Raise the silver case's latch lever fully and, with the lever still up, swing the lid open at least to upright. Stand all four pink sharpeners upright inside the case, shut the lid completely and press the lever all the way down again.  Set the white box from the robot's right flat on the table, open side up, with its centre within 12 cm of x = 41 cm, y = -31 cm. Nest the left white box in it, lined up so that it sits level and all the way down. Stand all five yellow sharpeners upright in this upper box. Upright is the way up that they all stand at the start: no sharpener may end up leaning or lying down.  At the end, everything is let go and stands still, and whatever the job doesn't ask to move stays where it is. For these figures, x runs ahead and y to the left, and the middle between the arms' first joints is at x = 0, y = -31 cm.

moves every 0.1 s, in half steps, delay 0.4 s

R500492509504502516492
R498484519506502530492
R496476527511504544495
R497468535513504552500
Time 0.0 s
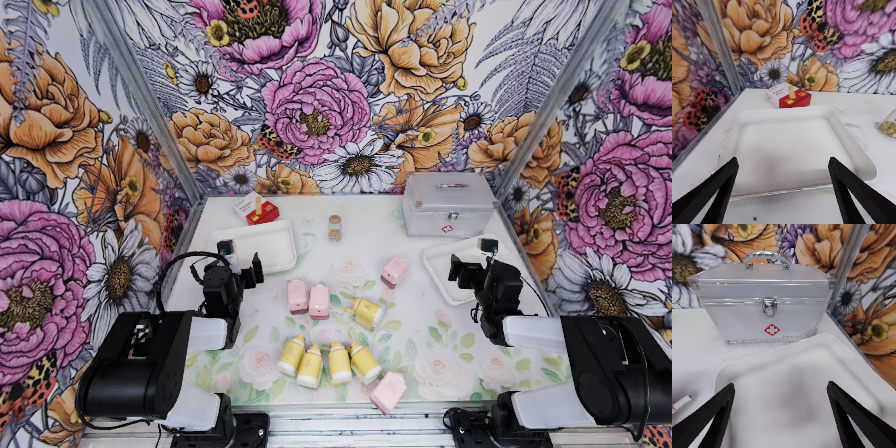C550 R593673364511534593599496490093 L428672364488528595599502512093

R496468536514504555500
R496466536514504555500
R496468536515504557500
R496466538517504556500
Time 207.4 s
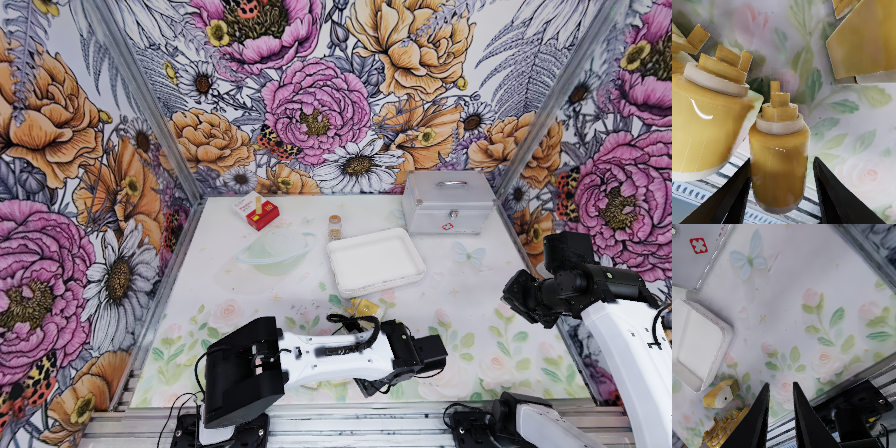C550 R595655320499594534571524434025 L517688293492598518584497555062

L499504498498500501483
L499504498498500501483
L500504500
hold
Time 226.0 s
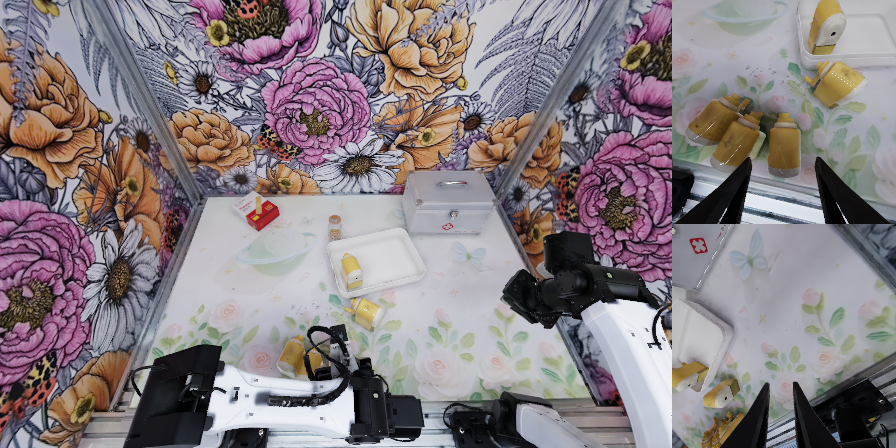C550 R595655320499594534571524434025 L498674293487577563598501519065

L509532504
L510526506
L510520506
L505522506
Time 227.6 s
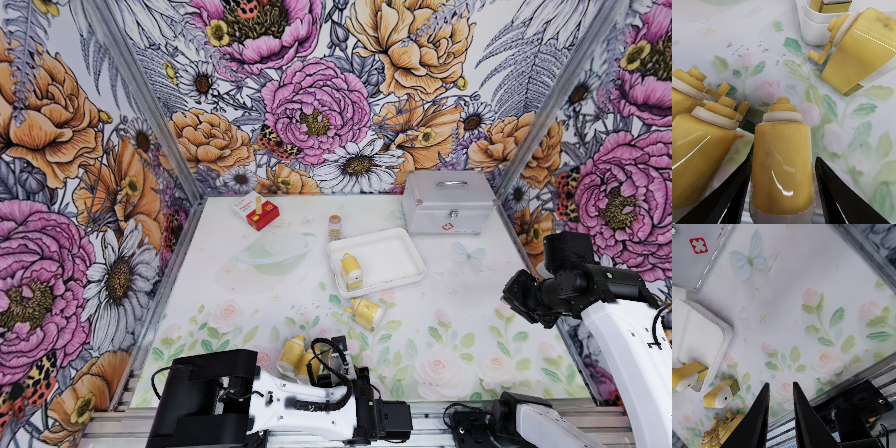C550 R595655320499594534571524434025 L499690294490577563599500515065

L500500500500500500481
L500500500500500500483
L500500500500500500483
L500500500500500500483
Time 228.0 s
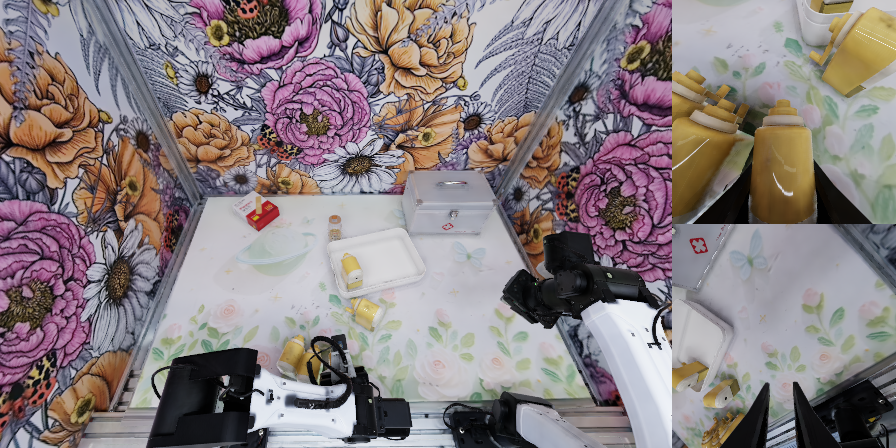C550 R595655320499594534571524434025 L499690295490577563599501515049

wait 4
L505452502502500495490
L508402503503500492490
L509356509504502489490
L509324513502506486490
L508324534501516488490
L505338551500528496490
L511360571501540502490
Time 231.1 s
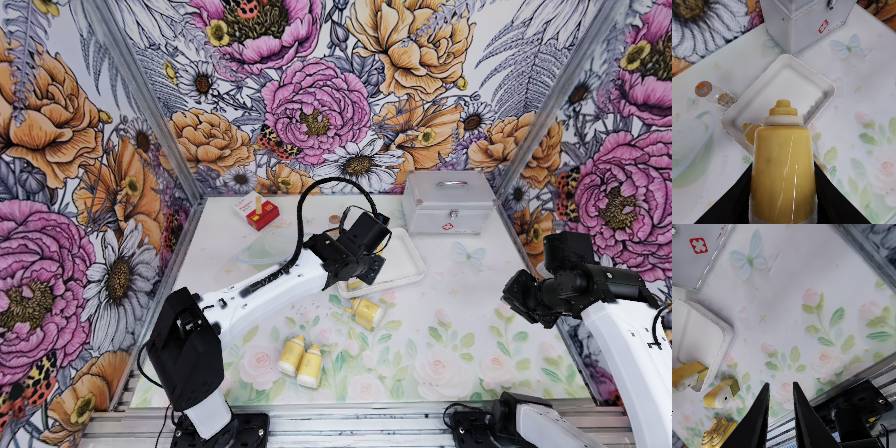C550 R595655320499594534571524434025 L517655351533579552580506440048

L563442560515548481490
L565440559517548480490
L562446565517548480490
L559456564513548482490
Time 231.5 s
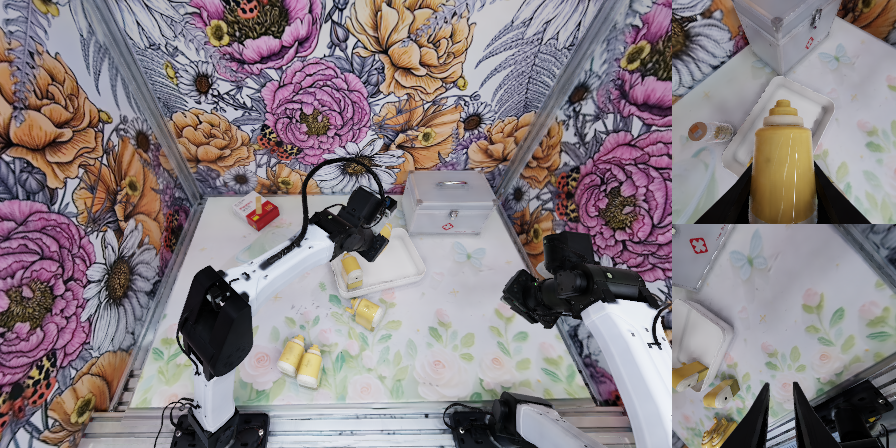C550 R595655320499594534571524434025 L523655365543577547568506427048

L558458558512546483490
L549478536508538485490
L536492509503528487490
L532496493499522489490
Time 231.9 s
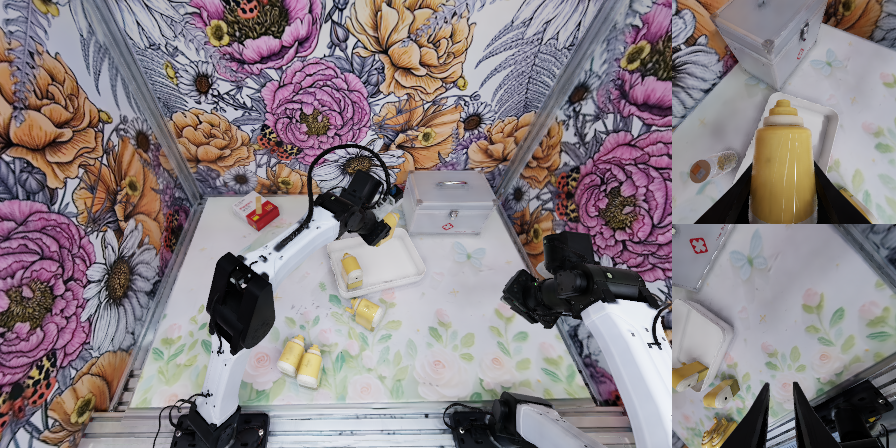C550 R595655320499594534571524434025 L529655376552576540554507416048

L533476495504518485490
L535466503507514483490
L534462505507514483490
L534464510507512483490
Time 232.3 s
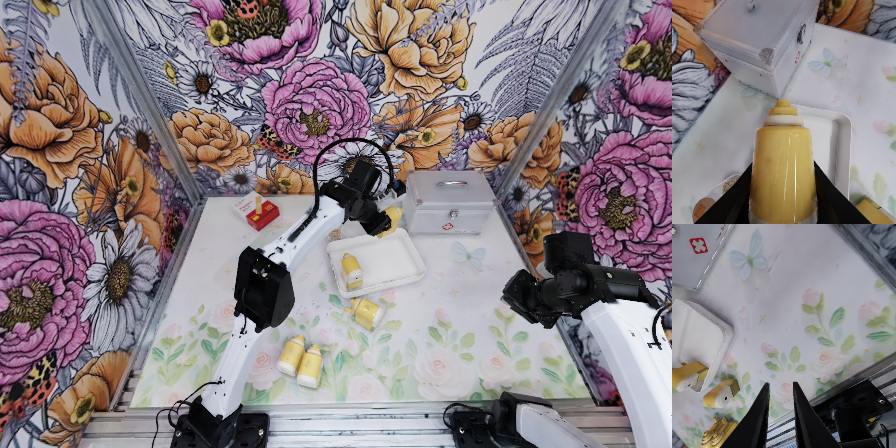C550 R595655320499594534571524434025 L532659384556577532543506410048

L533468508507512483490
L530474505505510484490
L528470506505510484490
L529468508507510483490
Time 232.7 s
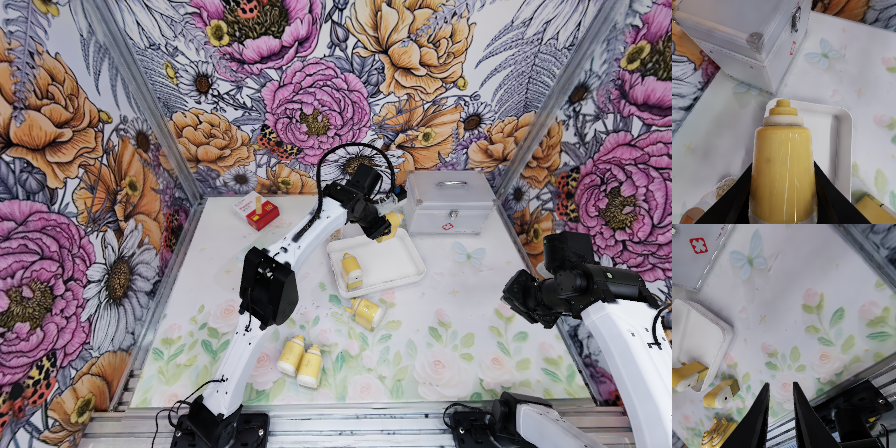C550 R595655320499594534571524434025 L533663384555578529540505409048

L529462508506510481490
L528456506508510480490
L530452505508508480490
L530450505508508480490
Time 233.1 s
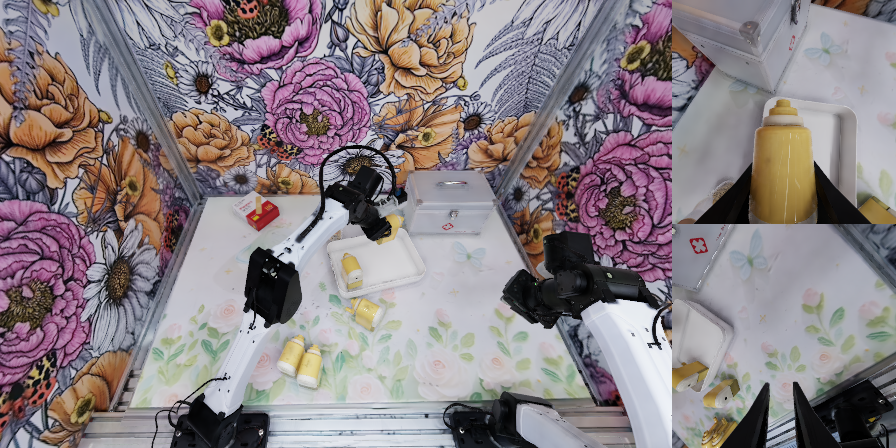C550 R595655320499594534571524434025 L533666384554579527539505408048

L530450505508508480490
L530450505510508479490
L526456503507508483490
L519466502506506486490
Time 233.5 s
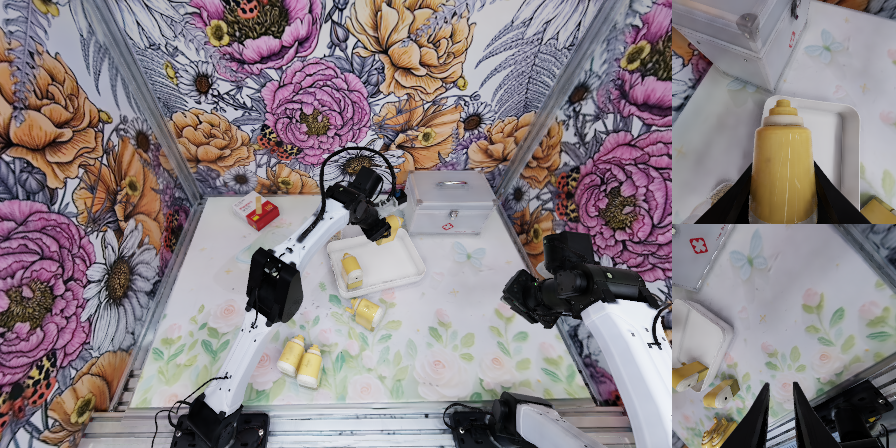C550 R595655320499594534571524434025 L533668384554580526539504408048

L512472501504504491490
L507482501504502494490
L503488501
L501490502
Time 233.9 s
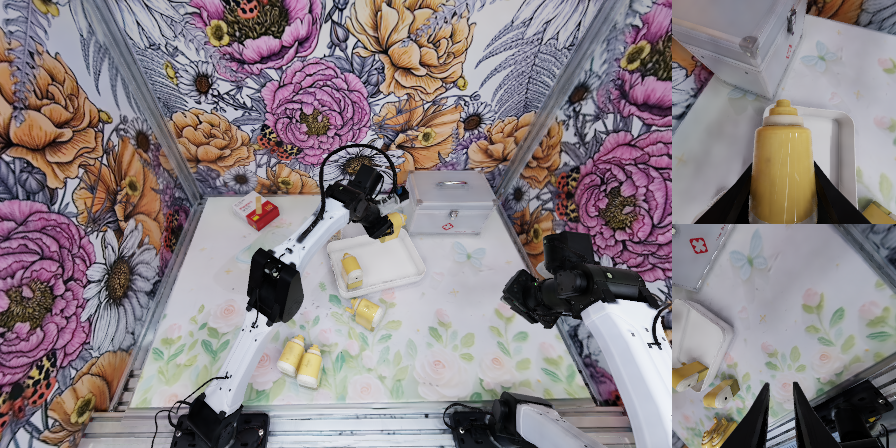C550 R595655320499594534571524434025 L536664385559576526537504407048

L498492501
L497494499
L497494499
L496494497
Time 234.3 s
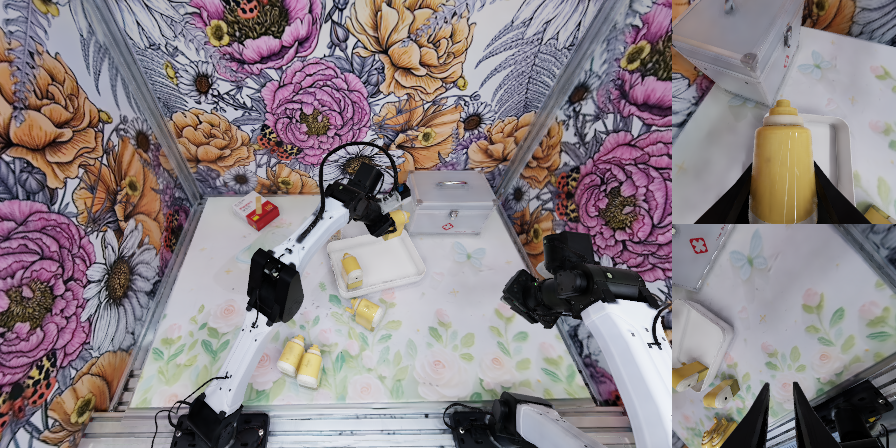C550 R595655320499594534571524434025 L537663385562574526535503406048

L496494497
L496494497
L497490499
L498486501
L498488501
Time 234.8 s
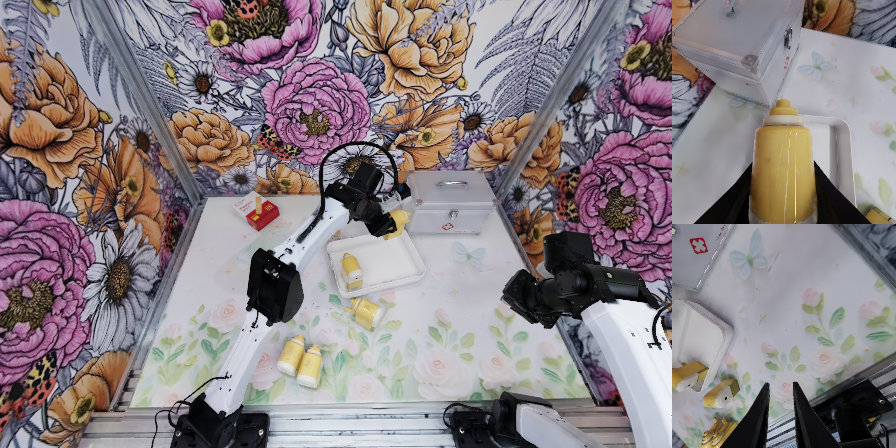C550 R595655320499594534571524434025 L537663385562574526535504406048

L498492501
L498496501
hold
hold
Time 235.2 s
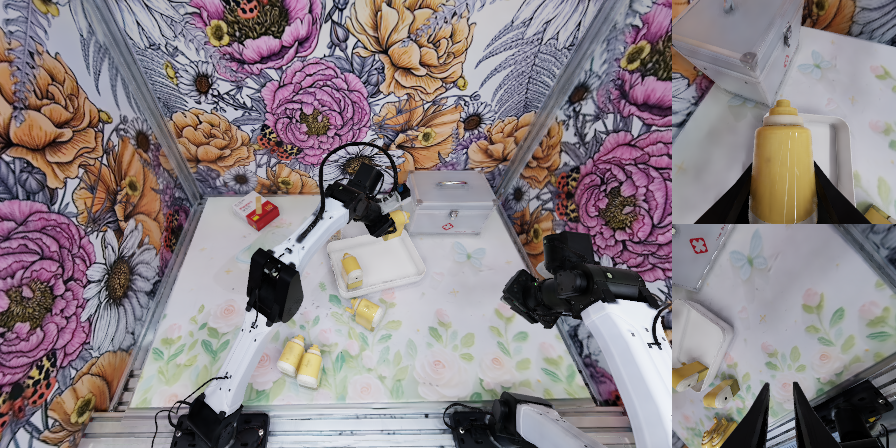C550 R595655320499594534571524434025 L537663385562574526535503406048

L498504501
L498504501
L500534504496498504490
L502564508493498508490
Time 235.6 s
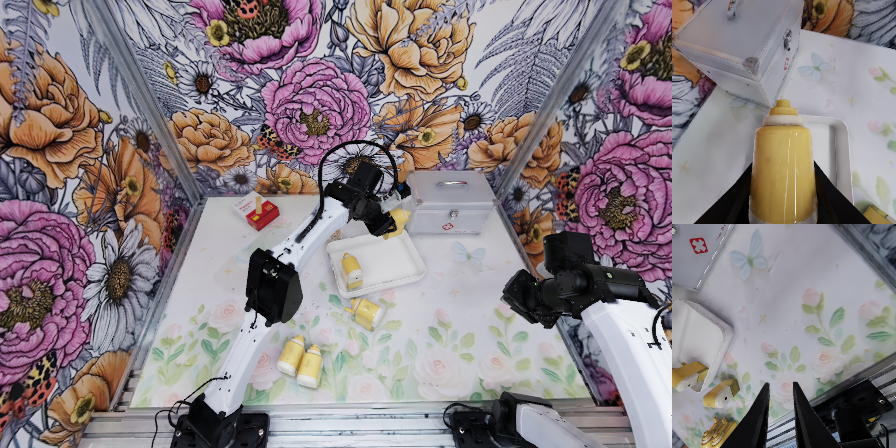C550 R595655320499594534571524434025 L537661385562573527535504407048

L502572508493498508490
L504596507493500508490
L504618507490500507490
L503620505490500507490
L506582508496500504490
L509564513
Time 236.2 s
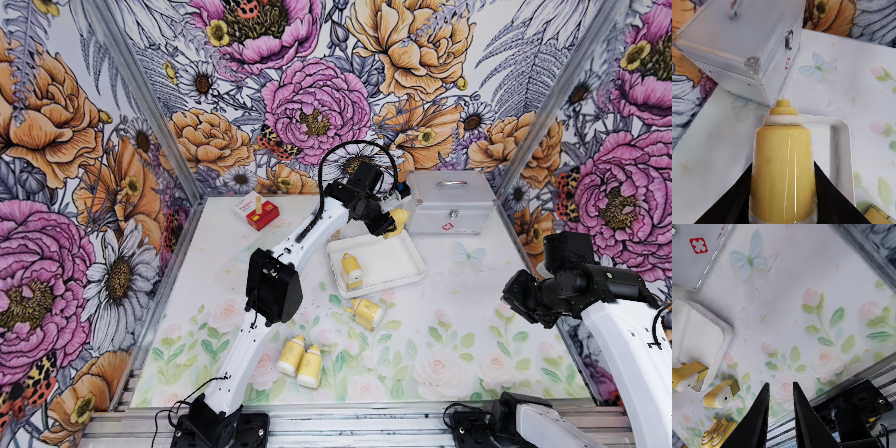C550 R595655320499594534571524434025 L537662385562574527536505407048

L508564512
L505576506
L501580502494500505490
L504568503
